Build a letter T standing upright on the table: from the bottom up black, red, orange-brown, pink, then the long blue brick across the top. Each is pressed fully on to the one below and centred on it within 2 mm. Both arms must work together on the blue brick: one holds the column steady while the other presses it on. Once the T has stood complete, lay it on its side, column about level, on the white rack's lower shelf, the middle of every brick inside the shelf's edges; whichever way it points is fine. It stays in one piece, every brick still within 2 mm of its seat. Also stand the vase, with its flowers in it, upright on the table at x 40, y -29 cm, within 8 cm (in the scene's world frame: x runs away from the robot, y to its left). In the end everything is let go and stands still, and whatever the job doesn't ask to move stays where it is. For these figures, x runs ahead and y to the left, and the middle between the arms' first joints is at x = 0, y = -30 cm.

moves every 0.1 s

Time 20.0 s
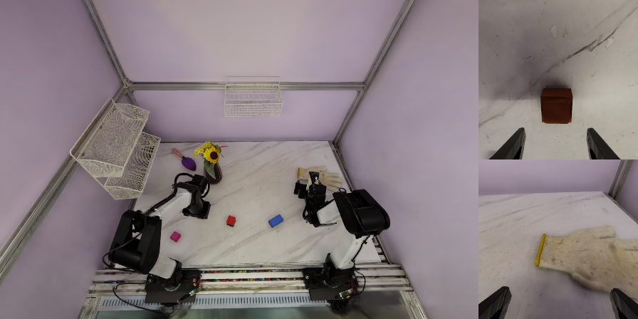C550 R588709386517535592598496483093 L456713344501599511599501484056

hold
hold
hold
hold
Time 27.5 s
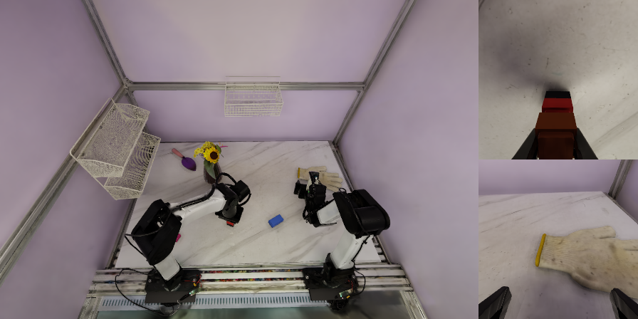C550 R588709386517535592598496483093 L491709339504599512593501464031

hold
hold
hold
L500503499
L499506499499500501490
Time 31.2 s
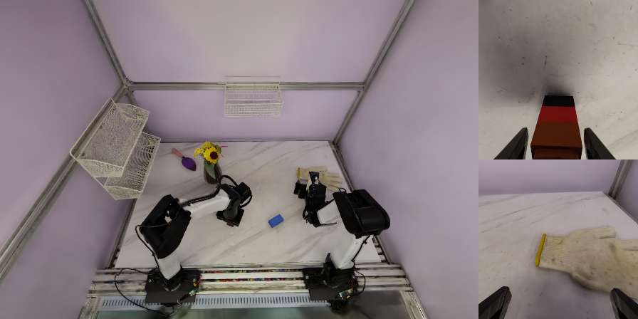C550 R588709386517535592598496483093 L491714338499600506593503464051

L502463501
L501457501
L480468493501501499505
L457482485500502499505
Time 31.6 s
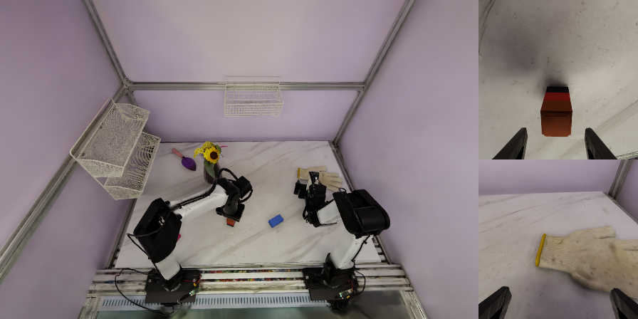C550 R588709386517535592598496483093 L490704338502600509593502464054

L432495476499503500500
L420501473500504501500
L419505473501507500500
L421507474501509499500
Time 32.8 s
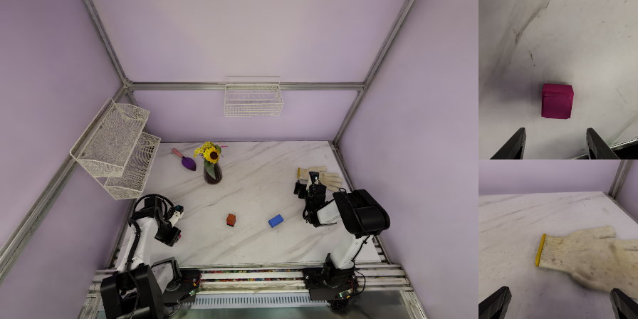C550 R588709386517535592598496483093 L429712319505600508591499458055

L502501503502508499500
L503501503502505498500
L503501502501503498500
L503501502
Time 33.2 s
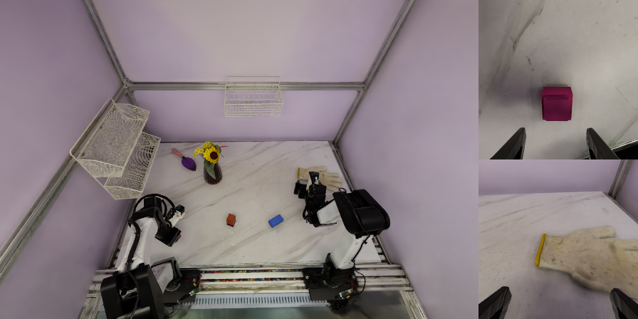C550 R588709386517535592598496483093 L429712319506599510588499453055

L502501501
hold
hold
hold
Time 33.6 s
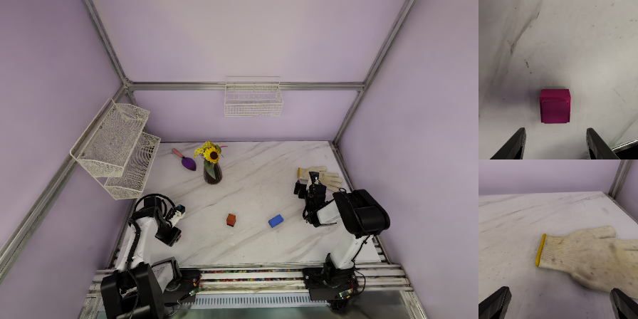C550 R588709386517535592598496483093 L430712320507599510588498452055

hold
R493498493498491498494 L501504503
R487497486496482495494 L502507506500498500500
R478495476494472492491 L502514507
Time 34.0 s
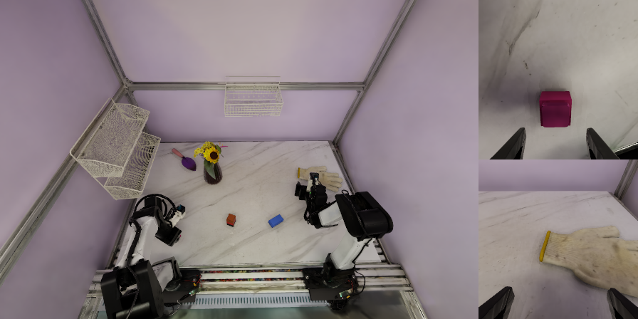C550 R586708383511537592599493491087 L430714320508599509588497452055

R471493470493465490494 L502518507
R465496467491460489492 L501517506
R462501464489458488495 L501514507
R461508462486457488493 L500507508503499502500
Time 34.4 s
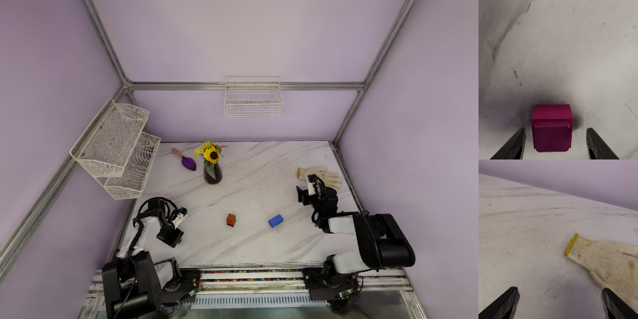C550 R579701376484540590596483524077 L431720320508599508588497453055

R460514458485456487495 L499503507
R461517458484456488493 L499500505
R462512460485455488495 L499500503
R464508461487455489493
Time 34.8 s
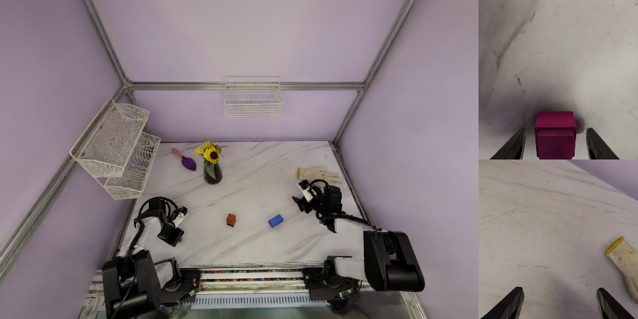C550 R569704366457554572575477562068 L431720322508599510588498453055

R464507459487455490495
R465510456487456490493 L499500500499499501488
R466512455487456491495 L498500500499499501488
R468515456486456491500 L498500500499500501467
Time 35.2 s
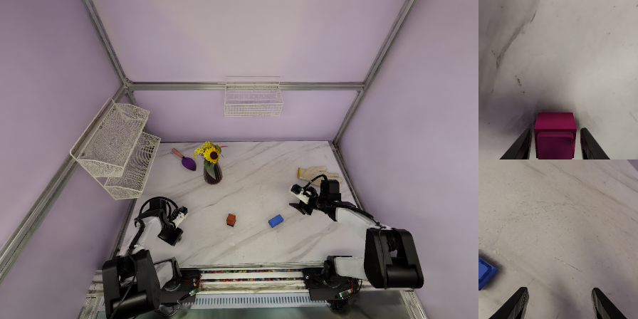C550 R561705359441566547543477587060 L431720322507599510588498453038

R469515456485456491500 L499500500500500501473
R473512459486456491500 L499492501500500500486
R476510460486456492500 L499485501500500500487
R480509462486457492500 L517473500500499500487
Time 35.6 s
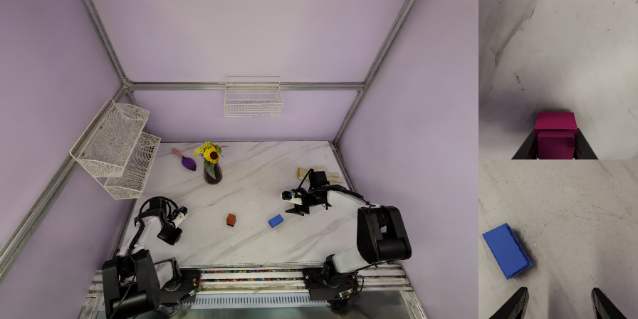C550 R553709353438577514501483599060 L431719321507599509588498453031

R483508462486459493500 L535464501501498501487
R488506465487464493500 L557460500500496500490
R493506466487468493500 L567461497498490500490
R497504469488474493500 L571466500496485500490
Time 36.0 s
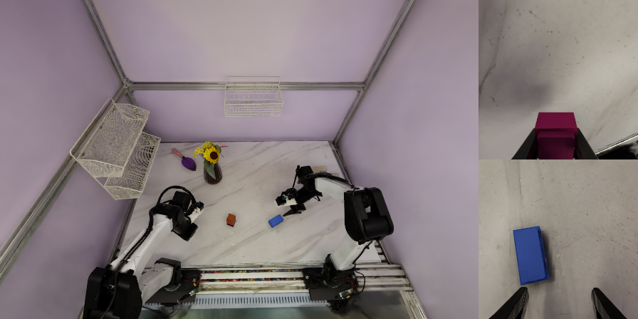C550 R548712349444582488466491594060 L451707323507599511584500445031

R499503472488478494500 L571469505496482501490
R501501475490485496500 L570473515498480501490
R502499479491491497500 L570476522500480501490
R502498481491495498500 L566481527502482500490
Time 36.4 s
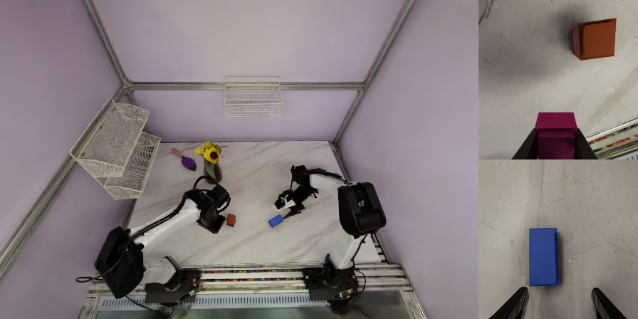C550 R548713346449583478454495588060 L477700327505600508588499453031

R501497483492497499500 L561486529502484500490
R500497485492497499500 L548494524502487500490
R500497485492498499500 L539498518502490500490
R500498487493498499500 L517504514502493501490
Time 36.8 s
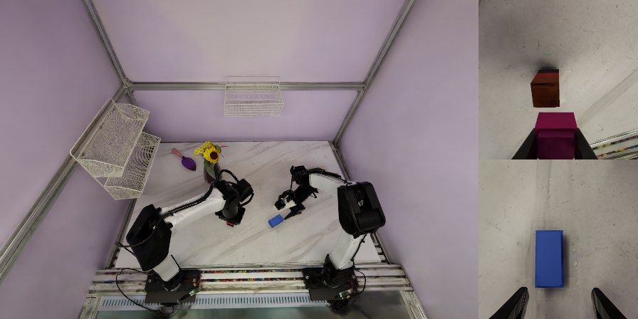C550 R548712344450583475452497587060 L494699333504600509592500462031

R501498489494499500500 L503507514503495500490
R500499493496500500500 L495507513503497500490
R500499496 L492508513502498501490
L493506510
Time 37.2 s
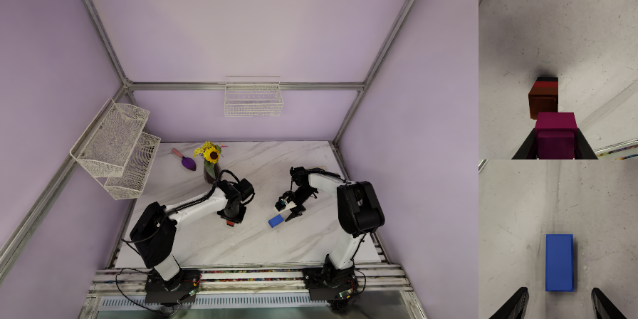C550 R548712342451582471451501587060 L494701335504599510594499465031

L495504507
L496503505
L495503504
L495503504
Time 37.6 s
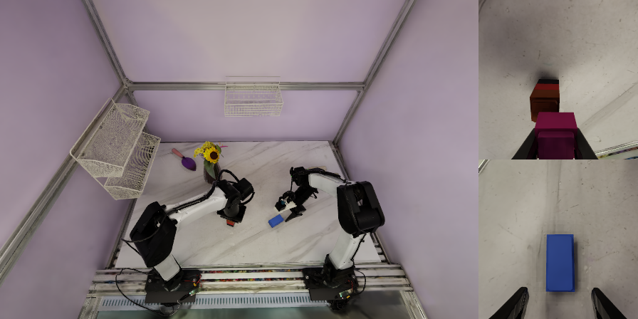C550 R548712342451582471451502587060 L494702336505599510594499465031

L495503504
L496503503
L497502502
hold
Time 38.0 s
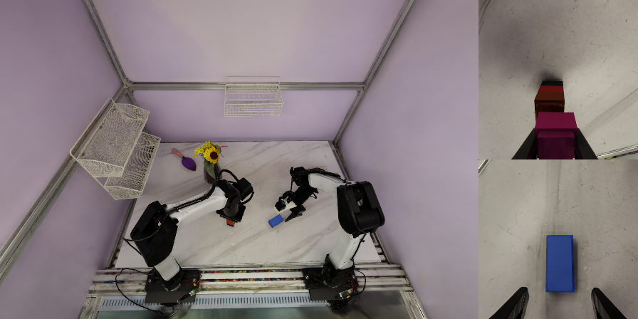C550 R548712342451582471451502587060 L493702337503599511594501465031

hold
hold
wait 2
L499502501501500499490
L497503503501501499490
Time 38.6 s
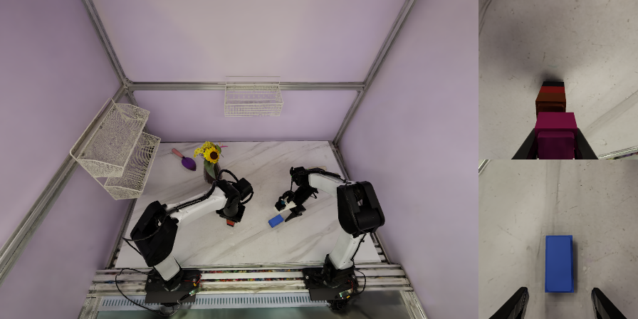C550 R548712342451582471451501587060 L492703337503599511593501465031

L497504504
L498502505502502498490
L500500503502502498490
L501498502
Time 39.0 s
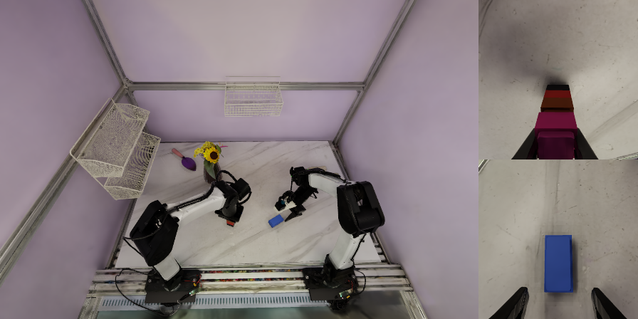C550 R548712342451582471451501587060 L491705338503599511593501464031

L502497501
L501497500
L501497500
L501497500
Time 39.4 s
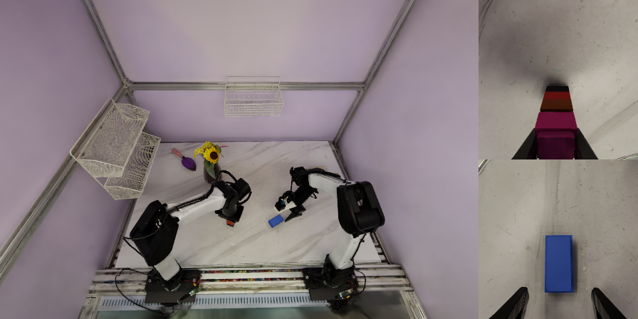C550 R548712342451582471451501587060 L491705338503599511593501463031

L501497500
L501497499
L500497500
L501497500
L501497500
L501498500
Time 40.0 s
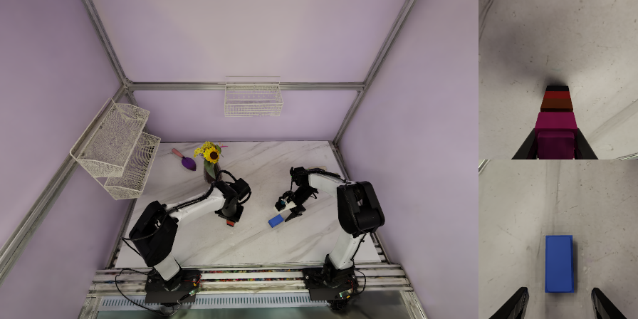C550 R548712342451582471451501587060 L491705338504599512593501463031

L501498500
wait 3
L500502499499500500490
L500505499498500501490
L500506499
L500506499
L500507499498500502490
L500507499497500502490
L500509499497500502490
L500510500497500502490
L500511500496500503490
L500513500496500503490
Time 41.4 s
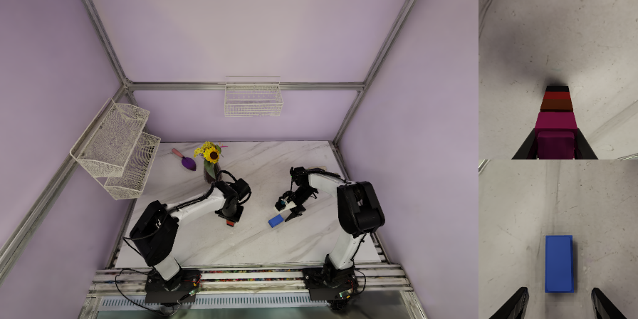C550 R548712342451582471451501587060 L491705338503599511593501463031

L500512500496500503490
L500512499496500503490
L500512499496500503490
L500512499497500503490
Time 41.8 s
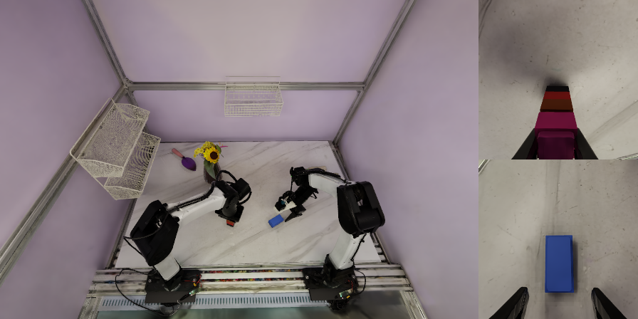C550 R548712342451582471451501587060 L491705338503599511593501463031

L500512499497500503490
L500512499497500503490
L500511499497500502490
L499508499
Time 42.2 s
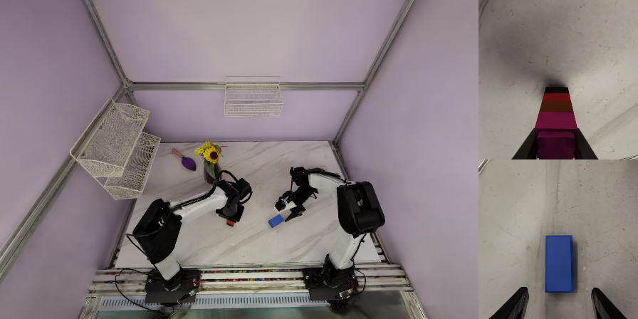C550 R548712342451582471451501587060 L491706338502599510593502463031

L499508498
L499508498
L499508498
L499508498
L499508498
L499508498
L499508498
L499508498
L499508498
L499496499
L500485500
L509474496499495501490
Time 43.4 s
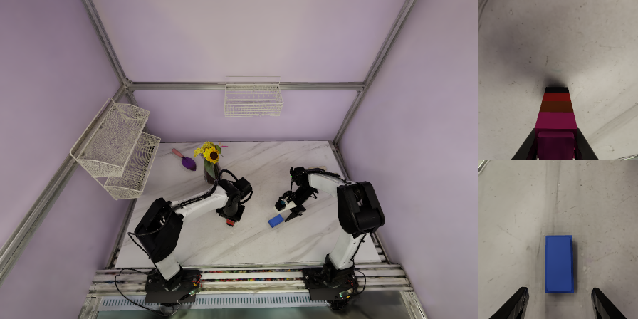C550 R548712342451582471451501587060 L492705339501600508593502463031

L517464492500490500490
L532468486501484499490
L541479479501480499490
L535499479501477501490
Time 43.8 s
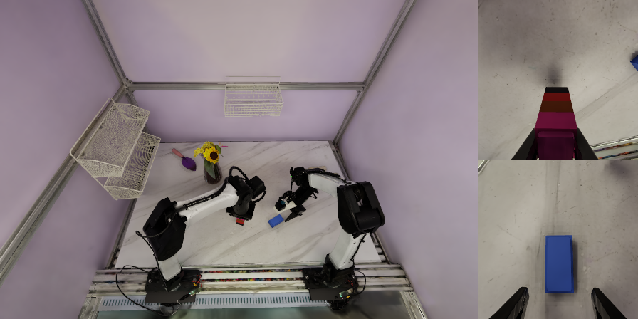C550 R548712342451582471451501587060 L504698335502600510596500473031

L526510484501474501490
L515513492503474500490
L511511499504475499490
L507508503505482498490
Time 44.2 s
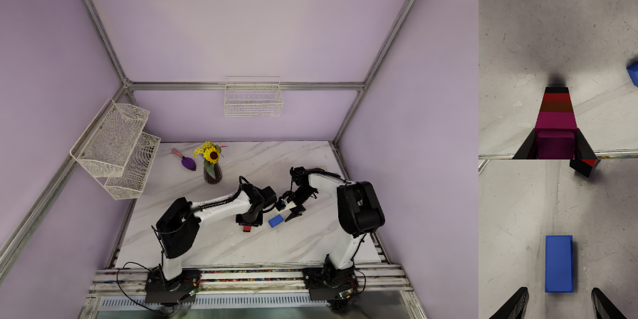C550 R548712342451582471451501587060 L510704331498600509600502493031

L503510503504489499490
L500510501503494500490
L499509501503496500490
L499505501503498500490
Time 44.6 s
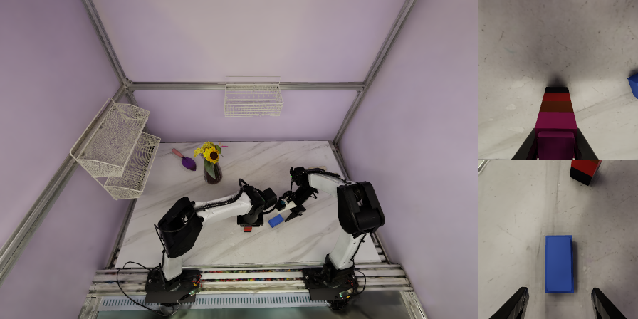C550 R548712342451582471451501587060 L510706332498599510600502500031

L499505501503498500490
L499505501
L499505501
L499505501
L499505501
L499505501
L499505501
L499505501
L499505501
L499504501
L499505501
L499504501
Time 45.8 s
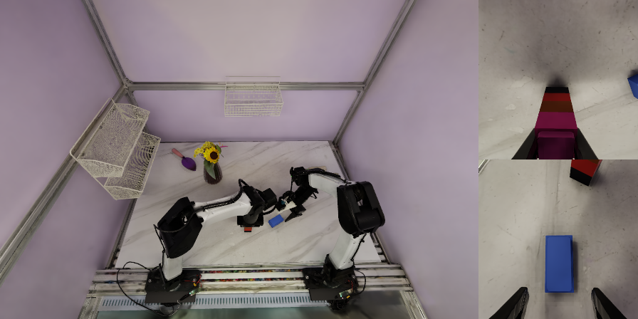C550 R548712342451582471451501587060 L510706331498599510600502500031

R492511496 L499505501502499500521
R484522491500498500500 L499505501502499500521
R483524491 L499494501502499501518
R485520496 L499480501
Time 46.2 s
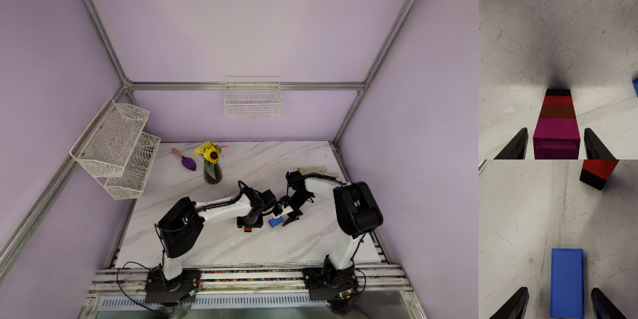C550 R545716338452582470449502586060 L510708332498599511600502501052

R491514503 L500468501
R494511504 L500460500
R495508502 L493470498500505493500
R495507500 L486482496498510486500
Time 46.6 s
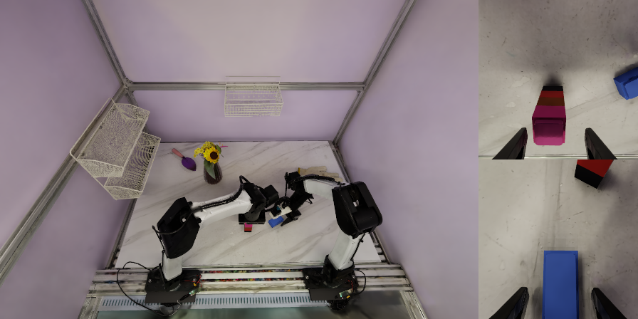C550 R544718339451583472450500587060 L511702332501599512600499499053

R496507499498500500494 L481492494498517477500
R496507499498500500494 L484493499499521469500
R497506499498500501487 L493493502503526464500
R498503500499500501490 L499495502507530462500
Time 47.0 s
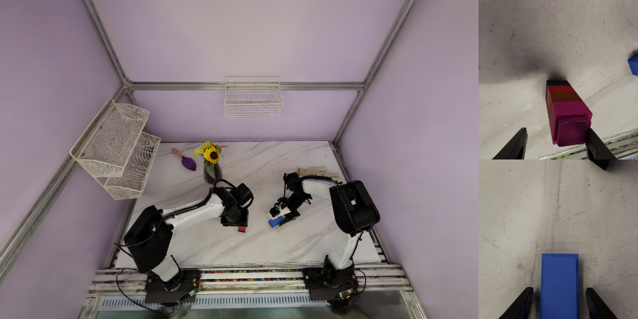C550 R543720339452582471450501587047 L500704331526596506596475487053

R499500500500500501469 L502496502512533463505
R499500500500500500473 L502498501516534465505
R499492499500500500486 L502499500521534468500
R499485499500500500488 L501501499524533470500
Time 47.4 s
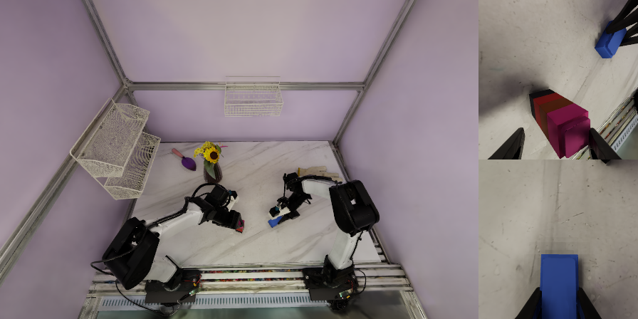C550 R543720339451582470450502587031 L498706331560580505574447459058

R494467499500507500488 L500503499527531474500
R489450499501514500488 L500505499530529476500
R474434498502521501490 L500507499533526479500
R463428496501527501490 L500510500534524481500
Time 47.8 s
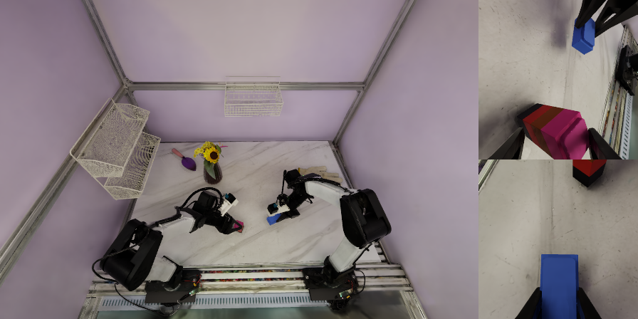C550 R538707337448583478460500592031 L499706330583556503542443429058

R455445494499530501490 L501512501536521484500
R452462495497533500490 L501514502537518485500
R460479501498532500490 L501516503538514487500
R468488506499530499490 L499517507538510489500
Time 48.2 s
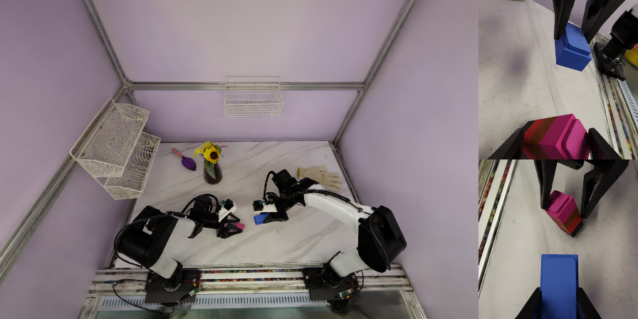C550 R523696331444582486482504598031 L502706329595532497510463407059

R481495510502524499490 L499516509534506492500
R487496510504516500490 L498516509529503495500
R493497509506511501490 L498514508522501497500
R495496508507507501490 L498513508517499497500
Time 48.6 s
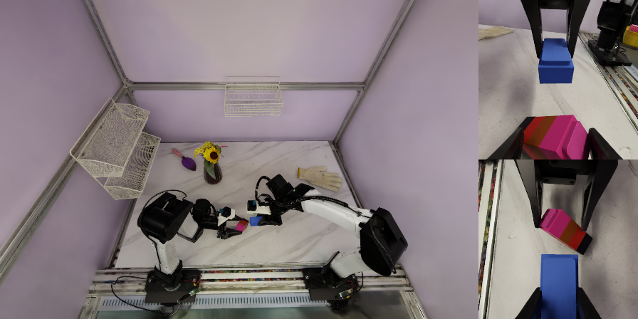C550 R520698330445583491496508600031 L502708329598521496498493400059

R496493509507505502490 L497511507510497500500
R496491512508503502490 L496509506504496502500
R497490512508503502490 L496508506500495503500
R498490512508502502490 L496509506498495503500
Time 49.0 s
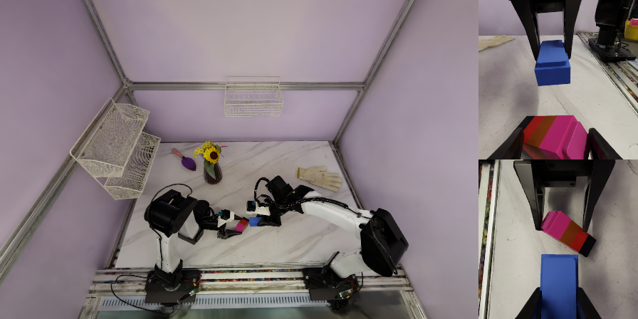C550 R519699330445583492498508600031 L502709329598519497497501400059

R498490511507502502490 L496509506497496503500
R498490511507501502490 L496508505497496503500
R498491509506501502490 L497508504496496503500
R498494507505501502490 L498508503496497503500
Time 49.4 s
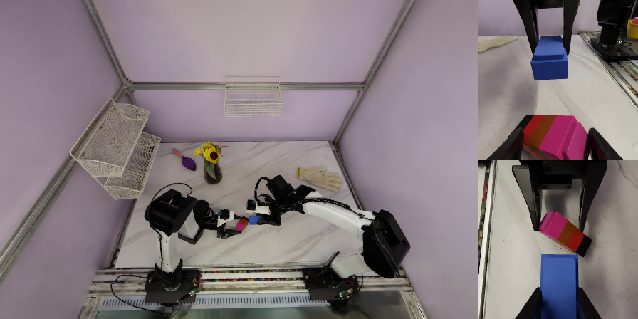C550 R519697331444583496499504600031 L502709330598519498498502400059

R499496505503501501490 L498507502496497503500
R499498503 L499507502497498503500
L499507502496498503500
L499506502496498503500
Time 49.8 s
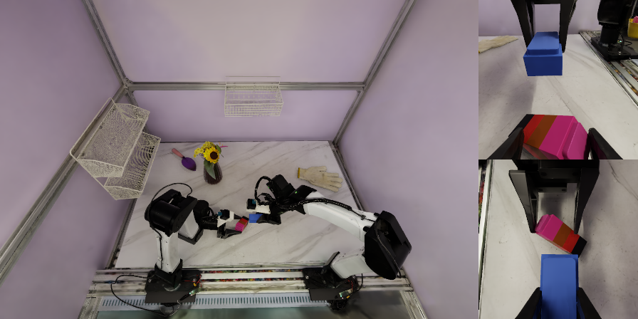C550 R519696332444583499500501600031 L502709330598519498498502400059

L499506502496497503500
L499506502496497503500
L498506501496497502500
L499506501496497502500
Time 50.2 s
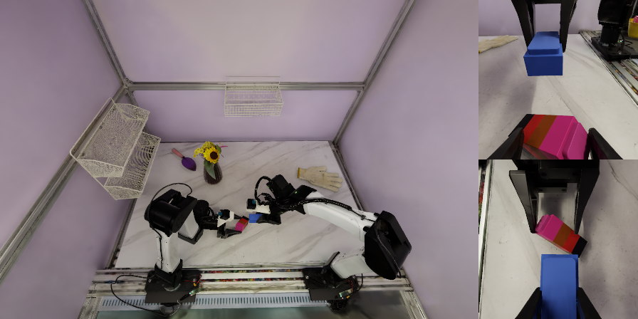C550 R519696332444583499500501600031 L502709330598519499498502400059

L499506501496498502500
L499506501496498502500
L499506501495498502500
L499506501495498502500
R508500514 L499503501496498502500
R517500528 L499501501496498502500
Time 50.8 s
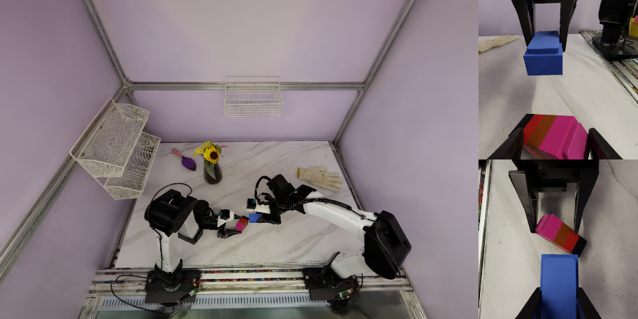C550 R520696334444583499501501600031 L502709330598519499499503400059

R524500541 L499500501495498502505
R528501543 L499500501496498502505
R527501539499495501490 L499500500496499502509
R527501536499493501490 L500498498498500500506
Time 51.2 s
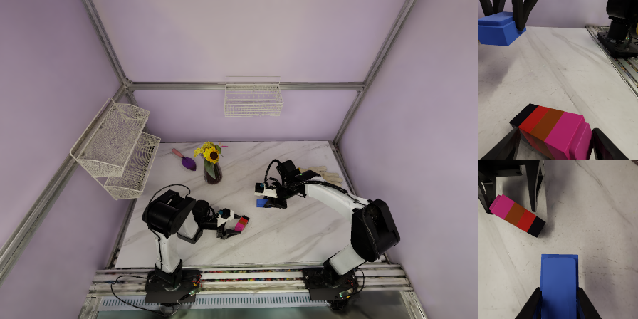C550 R529696352445583503505500600031 L501712332597525503504496400067

R525501532498493501490 L502494498500502499509
R523501528498493501490 L504485496505505495507
R518501520497493502490 L505482497506506494510
R514501514497494502490 L505480498507505494507
